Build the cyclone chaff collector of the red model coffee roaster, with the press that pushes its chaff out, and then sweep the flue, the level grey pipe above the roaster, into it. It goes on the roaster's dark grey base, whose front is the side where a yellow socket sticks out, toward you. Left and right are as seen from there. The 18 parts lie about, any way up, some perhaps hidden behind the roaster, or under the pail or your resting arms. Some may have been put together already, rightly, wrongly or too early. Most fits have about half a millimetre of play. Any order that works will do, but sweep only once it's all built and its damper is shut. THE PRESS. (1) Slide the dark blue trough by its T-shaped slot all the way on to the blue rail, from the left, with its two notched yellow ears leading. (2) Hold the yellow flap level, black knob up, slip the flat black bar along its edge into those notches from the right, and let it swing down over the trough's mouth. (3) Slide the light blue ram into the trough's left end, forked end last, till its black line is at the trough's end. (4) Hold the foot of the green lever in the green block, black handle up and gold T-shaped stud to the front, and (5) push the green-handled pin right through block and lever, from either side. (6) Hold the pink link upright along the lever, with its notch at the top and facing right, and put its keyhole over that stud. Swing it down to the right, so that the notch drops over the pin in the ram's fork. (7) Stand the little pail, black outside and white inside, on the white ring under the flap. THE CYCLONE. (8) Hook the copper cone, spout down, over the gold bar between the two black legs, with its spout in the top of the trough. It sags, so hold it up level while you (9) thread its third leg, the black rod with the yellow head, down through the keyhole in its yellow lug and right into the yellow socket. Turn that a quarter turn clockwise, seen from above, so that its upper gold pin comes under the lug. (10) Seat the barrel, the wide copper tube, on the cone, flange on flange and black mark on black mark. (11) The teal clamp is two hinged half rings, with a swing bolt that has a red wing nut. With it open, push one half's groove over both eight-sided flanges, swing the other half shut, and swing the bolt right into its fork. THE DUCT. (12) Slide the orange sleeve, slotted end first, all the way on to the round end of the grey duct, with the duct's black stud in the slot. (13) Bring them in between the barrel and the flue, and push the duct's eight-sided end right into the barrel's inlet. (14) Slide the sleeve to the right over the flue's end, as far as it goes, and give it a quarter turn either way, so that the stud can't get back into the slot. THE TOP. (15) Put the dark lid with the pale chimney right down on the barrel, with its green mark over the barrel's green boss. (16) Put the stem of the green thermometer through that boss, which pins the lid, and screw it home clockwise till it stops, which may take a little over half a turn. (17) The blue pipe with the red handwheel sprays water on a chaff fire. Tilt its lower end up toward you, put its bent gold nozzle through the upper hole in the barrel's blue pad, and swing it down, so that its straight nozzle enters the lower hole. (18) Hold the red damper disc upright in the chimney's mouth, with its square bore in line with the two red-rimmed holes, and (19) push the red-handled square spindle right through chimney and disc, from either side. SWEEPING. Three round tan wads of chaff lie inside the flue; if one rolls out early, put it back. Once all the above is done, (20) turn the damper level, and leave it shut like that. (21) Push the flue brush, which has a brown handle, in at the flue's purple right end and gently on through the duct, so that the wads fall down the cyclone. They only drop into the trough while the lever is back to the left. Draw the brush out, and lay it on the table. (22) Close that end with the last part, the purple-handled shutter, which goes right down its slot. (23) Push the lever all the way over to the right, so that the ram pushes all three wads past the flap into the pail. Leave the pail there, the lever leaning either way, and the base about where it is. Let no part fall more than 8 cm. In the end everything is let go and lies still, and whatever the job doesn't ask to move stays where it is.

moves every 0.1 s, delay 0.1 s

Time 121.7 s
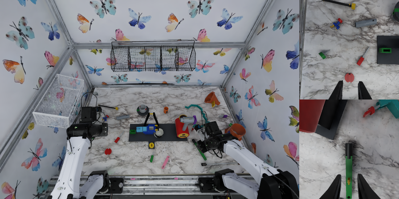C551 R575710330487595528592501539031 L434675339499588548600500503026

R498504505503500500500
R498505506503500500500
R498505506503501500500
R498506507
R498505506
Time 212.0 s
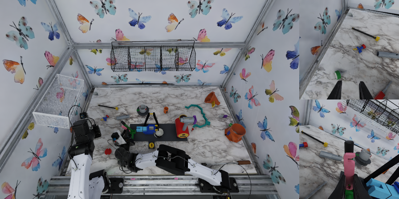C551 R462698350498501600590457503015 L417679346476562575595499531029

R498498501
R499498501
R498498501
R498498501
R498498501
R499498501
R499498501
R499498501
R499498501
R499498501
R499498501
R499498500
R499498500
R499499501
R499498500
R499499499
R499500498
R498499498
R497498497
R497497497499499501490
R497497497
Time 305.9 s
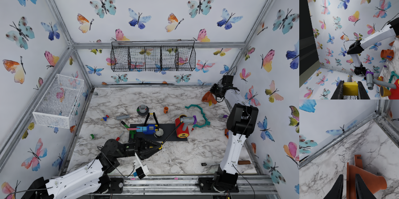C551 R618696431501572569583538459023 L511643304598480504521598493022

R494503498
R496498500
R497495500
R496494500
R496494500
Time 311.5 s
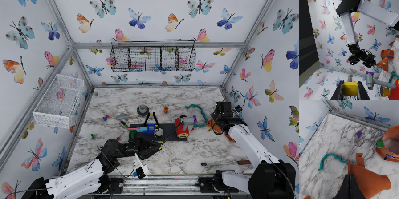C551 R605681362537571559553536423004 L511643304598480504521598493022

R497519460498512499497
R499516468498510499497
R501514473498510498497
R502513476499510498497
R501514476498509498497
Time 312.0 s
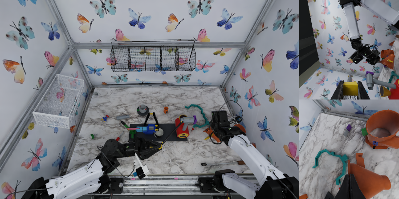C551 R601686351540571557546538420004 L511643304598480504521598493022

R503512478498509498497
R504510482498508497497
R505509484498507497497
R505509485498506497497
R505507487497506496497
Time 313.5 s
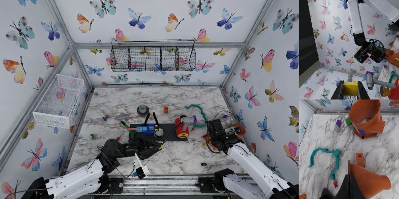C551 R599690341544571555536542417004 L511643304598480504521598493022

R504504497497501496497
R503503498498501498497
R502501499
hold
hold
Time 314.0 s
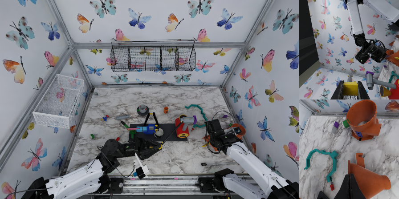C551 R600691340547571553536539415004 L511643304598480504521598493022

hold
R499503502
R498505504502500501497
R498508503
R499508503502500501497
R499505504
R498504505
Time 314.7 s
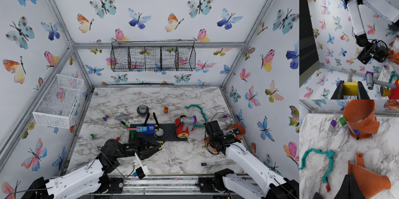C551 R600695340547572551536537415004 L511643304598480504521598493022

R498504504
R498505504502500501497
R499503504
R498501504
R499500503
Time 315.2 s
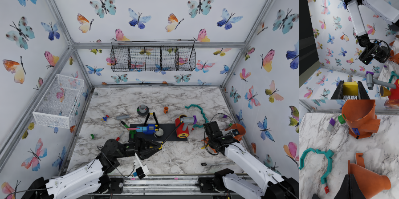C551 R600696340547572551536538415004 L511643304598480504521598493022

R499500503
R499500503
R498500503
R498500502
R498500501
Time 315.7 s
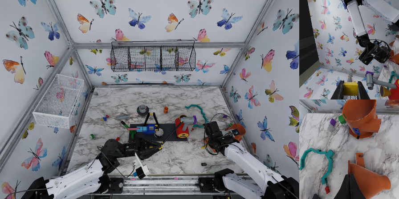C551 R600697340547571552536538415004 L511643304598480504521598493022

hold
R499500501500500500514
R500500500500500500514
R500500500500500500511
hold
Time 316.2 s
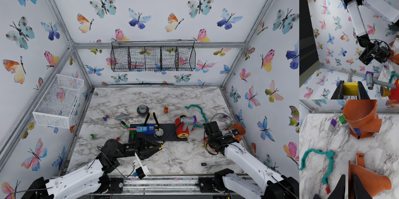C551 R600697341547571552536539415016 L511643304598480504521598493022

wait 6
R502497492497500500500
R504494484494500499500
R504487485495500499500
R503480490498500500500
R502480495
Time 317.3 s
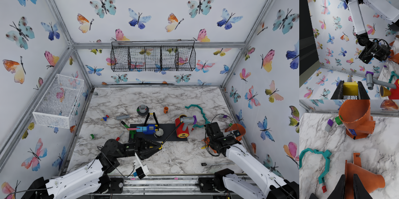C551 R601695337548572550536535414016 L511643304598480504521598493022

R501483496500499500500
R499486492496492495500
R498486488492486491500
R497484487490480487500
R497483487488478485500
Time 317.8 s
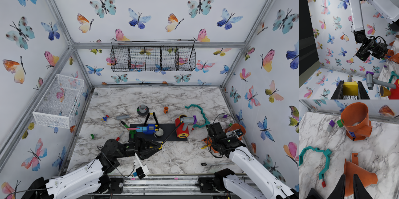C551 R601691334547572551543531415016 L511643304598480504521598493022

R498483487488477484500
R498483488488477483500
R498483488488476483500
R498483488488476483500
R498483489488476483500
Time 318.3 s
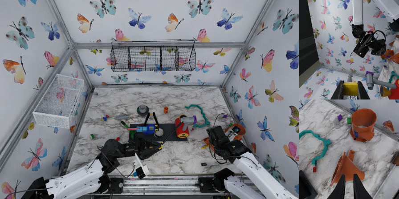C551 R598687329543572554569511429016 L511643304598480504521598493022

R498483489489476483500
R498484490489476483500
R498485491489477483500
R498485492489477483500
R498485493490477484500
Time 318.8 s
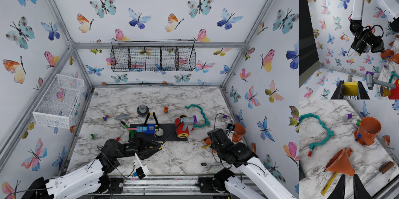C551 R597683325540572557587490452016 L511643304598480504521598493022

R497485493491476484500
R497486494491476484500
R496488495491476485500
R496488496491476485500
R495489497491476485500
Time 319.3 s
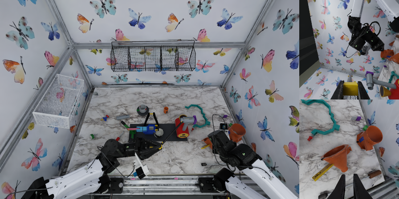C551 R595680323536572559593469481016 L511643304598480504521598493022

R493490498491475486500
R493491498491475487500
R492492499490475487500
R491493500490475488500
R490494501490474488500
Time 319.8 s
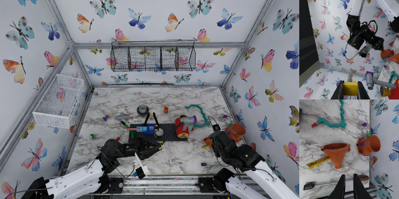C551 R594678322533573560587452511016 L511643304598480504521598493022

R490496502490474487500
R490497503491474487500
R490497505491475488500
R490497507491475488500
R490498508491475488500
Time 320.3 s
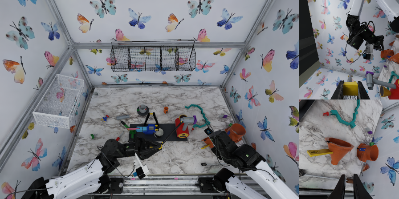C551 R592679322529576559569441542016 L511643304598480504521598493022

R489499510492474488500
R488500511492474488500
R489501511492474488500
R489503511491474488500
R490504512491474488500
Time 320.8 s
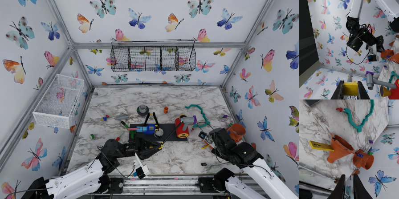C551 R591680324527578557543438565016 L511643304598480504521598493022

R490506512491474488500
R490507512491474487500
R490509512491474487500
R491510511491474487500
R493511511490475487500
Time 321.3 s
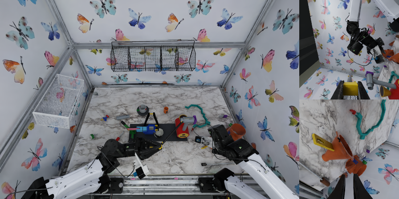C551 R589683327525580554511442581016 L511643304598480504521598493022

R493510510490476487500
R493508508492481491500
R493508507493483492500
R494507506494484493500
R495509506493483492500
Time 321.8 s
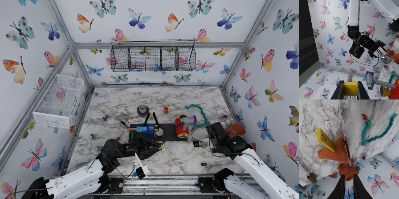C551 R588686330526582551481452586016 L511643304598480504521598493022

R496507505494487495500
R496506504495489496500
R495506503495490496500
R495505502496492498500
R496504501497494499500
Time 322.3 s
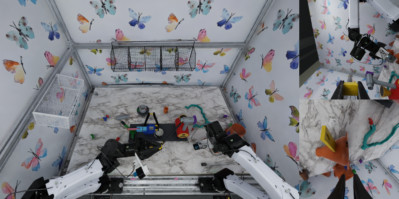C551 R588688331527583549468459586016 L511643304598480504521598493022

R496503501498496501500
R496503500498497501500
R496502500
R496502500
R497502500
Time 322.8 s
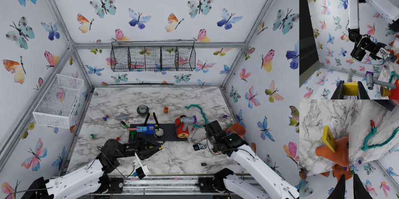C551 R588689332526583548465462585016 L511643304598480504521598493022

R498501500
hold
hold
hold
hold
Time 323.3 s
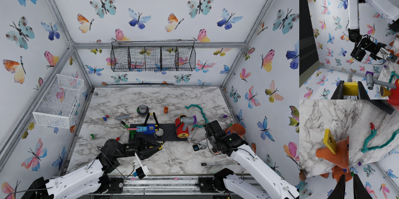C551 R587689332525584548464462585016 L511643304598480504521598493022

R500501503502501501500
R500502506503501501500
R500504508504501502500
R500503507503501501500
R500503506
R501504505
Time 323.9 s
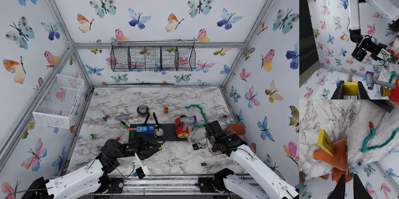C551 R587690333524583550466459585016 L511643304598480504521598493022

R502507504501501501500
R503508503
R502508504
R501506504500500500500
R501507504
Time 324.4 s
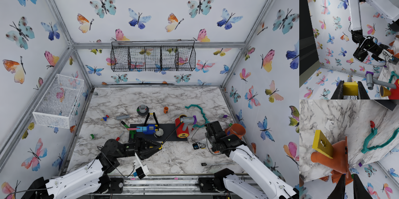C551 R589693334525583550467459585016 L511643304598480504521598493022

R502507504
R502507503500499499500
R502507503499499499500
R502507503
R503507502
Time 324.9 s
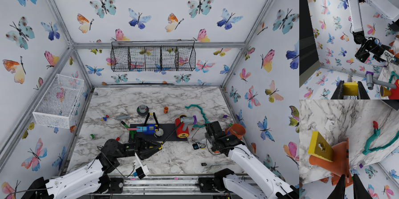C551 R590696335525584549467460585016 L511643304598480504521598493022

R501505501
R500502501
hold
hold
hold
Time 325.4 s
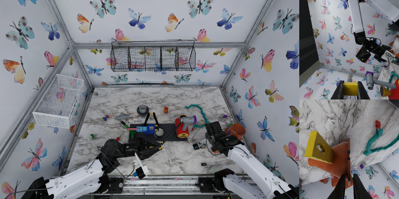C551 R590697336525584549466461585016 L511643304598480504521598493022

R500501500499500499484
R500501500499500499484
hold
hold
hold
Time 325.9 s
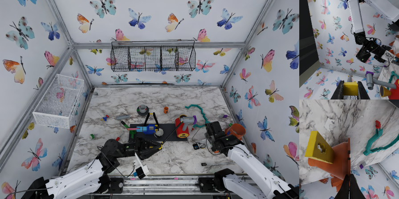C551 R590697336526584549466461585003 L511643304598480504521598493022

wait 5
R502490494497501499498 L500502508493497505490
R504481488494501499498 L500505516487495509490
R501472495498501501498 L501507522481493513490
R497467505505501503498 L501508527478491515490
R495470510512502507498 L498499530476489514490
R495473511516504510498 L495489532476488511490
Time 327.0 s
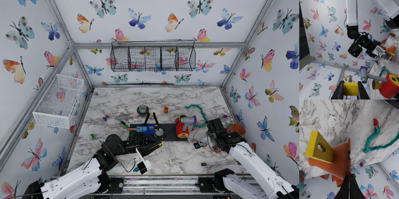C551 R590691335525585546466463587004 L512643309599491511512597479022

R496476511516505510498 L494486528480489508490
R497475513519506512498 L493484528480488507490
R497474513520507513497 L491484528478488507490
R498477512518507511497 L492487523481490506490
R498474512520507512497 L489485525480488505490
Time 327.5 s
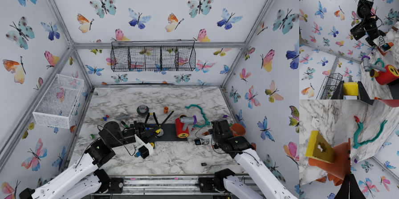C551 R589684337518578560476445580004 L509632320596501526510592462022

R499471513523507513497 L488487527478487506490
R499464514526507515497 L483480530477484505490
R499456516529507516497 L480478530476483504490
R498450518530507516497 L478485528475483504490
R498447519531506516497 L478491527474483504490
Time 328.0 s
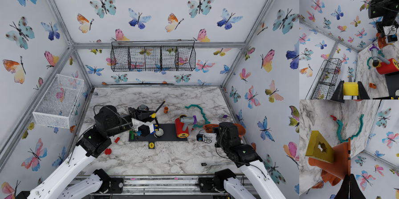C551 R589675339513564576491424565004 L504621331590512543516582445022

R498443519531505515497 L477496524474483503490
R497439520532504515497 L476498521475483502490
R497447517527503512497 L481502514480487502490
R495444517527502512497 L481504513482488501490
R494440516528501512497 L480504513482487501490
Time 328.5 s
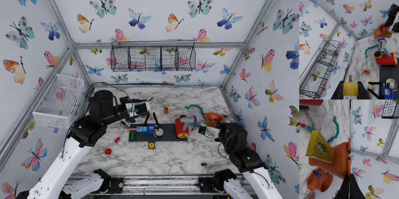C551 R588661344510543590505410543004 L496615340579526555527567431022

R494442514526500511497 L482502513485488501490
R487440515527497511497 L482501512485488500490
R478438516528494510497 L480503511485487499490
R475439515527492509497 L480504511486487499490
R470443513526490508497 L480505510486487499490
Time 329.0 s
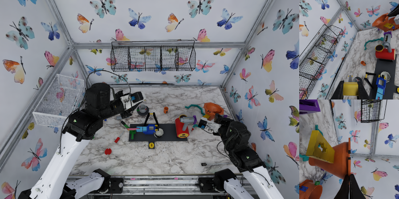C551 R584650349504525597511404525004 L489614345570536562538555426022

R467445511526489508497 L479507509486487499490
R463448509525488507497 L479507509487487499490
R460454505523487507497 L478509508487486498490
R459459501521486506497 L478510508487486498490
R459460498521486507497 L478511508488486498490
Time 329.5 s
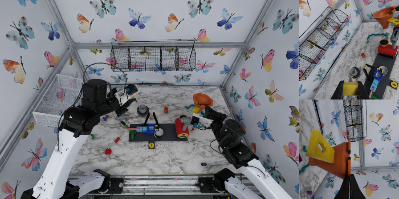C551 R569642354486509599512401511004 L481616349559545567551543426022

R459463494520486507497 L478512507488486498490
R458466491519486507497 L479513506488486498490
R457468488518486508497 L478514506489486498490
R473468490516490508497 L484509504492490498490
R475471489515491508497 L484512503492489498490
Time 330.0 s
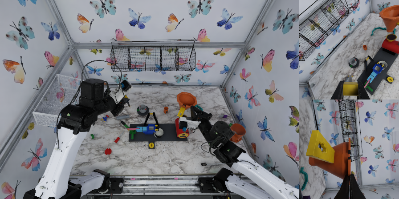C551 R550641353465500594511401504004 L473621351548553570565533431022

R473475487514490508497 L482515503491489498490
R464482485513487507497 L479519503490487498490
R475482488511491506497 L483517502491489498490
R476484489511491506498 L484521500491489498490
R474484488511490507498 L482522499491488498490
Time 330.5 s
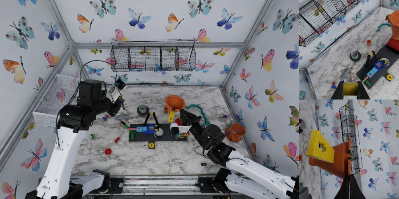C551 R537643349452496588510401501004 L466625353539559571575525438022

R466491486511487506498 L477526499490486498490
R476488489510490506497 L483518498492490498490
R477488490510490506497 L481521497492489498490
R475487490511490507498 L479525496491487498490
R472489490511489506497 L478528495491486498490
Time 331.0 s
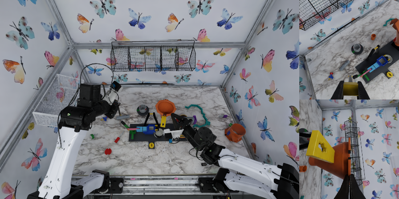C551 R525650347440496580507400500004 L459634353529566570584517448022

R472497491509489504497 L476531494490484498490
R474498493507490504497 L475534493490483497490
R479493494507492505498 L477530493491485497490
R481495494505493504497 L477531493491484497490
R484495494504494504498 L477532492492484497490
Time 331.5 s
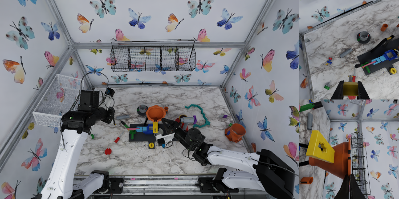C551 R514661346432502573500400503004 L450646350518574565593510463022

R486495495504495504498 L479531492492485498490
R490489496505496505498 L479532491492485498490
R493482497506498506498 L479532491493484498490
R495476497507499508498 L479533489493484498490
R496477498507499509498 L479533488492484497490
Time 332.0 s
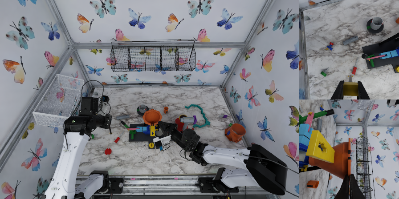C551 R511667345429507570495400505004 L443659346508581558598505479022

R498479499507500509498 L481530489493485497490
R500480500507500509497 L483529489494486498490
R501480499507500508497 L488523491495489498490
R501484499506500508497 L490517492496491499490
R500486499505500507498 L491514494497492499490
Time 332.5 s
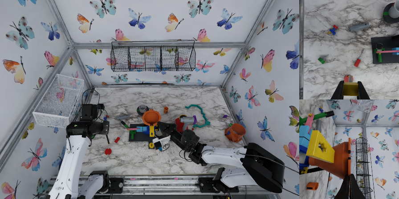C551 R510667345429505570497400504004 L437671341502587550600501495022

R500488499505500507497 L492514494497493499490
R500488499505500507498 L494510495498495499490
R500488499505500507498 L496505497499497500490
R500489499505500506497 L497502499
R501488499505500506497 L498502499
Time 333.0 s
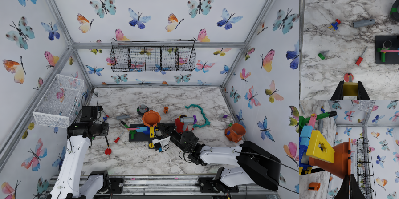C551 R510670345428505570497400504004 L435674340500588548600500501022

R501490499504500506497 L498502498
R501492499504500505497 L498502498
R501492500503500504497 L498502498
R501489500503500505497 L499502499
R501487500503500505497
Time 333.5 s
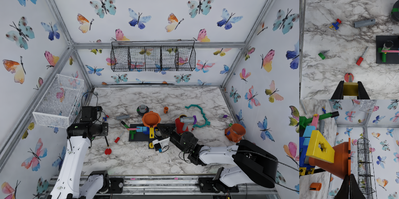C551 R510672345428505569496400503004 L435674339499588548600500502022

R501487499503500505497
R500487499503500505497
R500487499503500505497
R501487500503500505497
R501487500503500505497
R501488500503500505497
R500488499503500505497
R500488499504500505497
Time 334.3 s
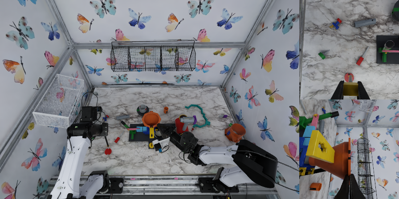C551 R510672345428505570497400503004 L435675339499588547600500502022

R500488499504500506497
R501490500504500505497
R501492500503500505497
R501493500502500504497
R500495500502500503497
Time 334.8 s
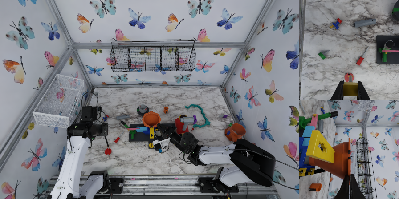C551 R510672345428503570499400502004 L435675339499588547600500502022

R500498500
R500501500501500502497
hold
R499506500
R499508500498500497497
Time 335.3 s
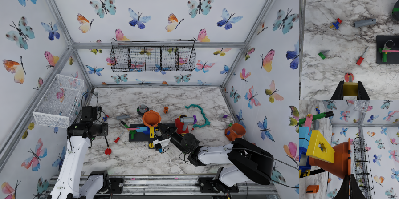C551 R510670344428497570503400499004 L435675339499588547600500502022

R499510501498500497497
R499510501497500497497
R499510501497500497497
R499510500498500497497
R499510501498500497497
R499509501498500497497
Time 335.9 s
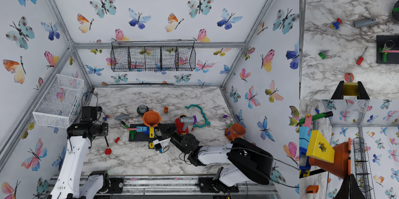C551 R510671345428498570503400500004 L435675339499588547600500502022

R500505500
R499504500
R500504500
R500504500
R500504500
R499504500
R500504500
R500497500
R500495500
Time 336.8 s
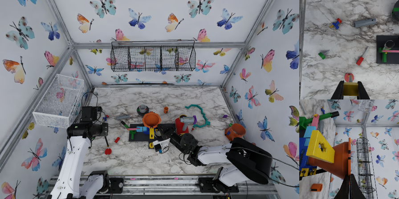C551 R510674345428502570499400502004 L435675339499588547600500502022

R500495500
R500495500
R500495500
R500495500
R500495500
R500495500
R500495500
R500496501
R500497501
R500498501502500502497
R500498500
R500497500
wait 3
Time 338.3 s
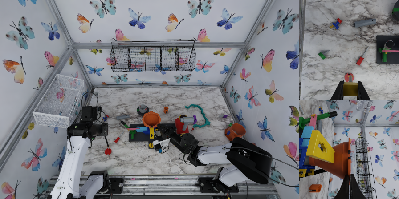C551 R510673345428500570501400501004 L435675339499588547600500502022

hold
hold
hold
hold
hold
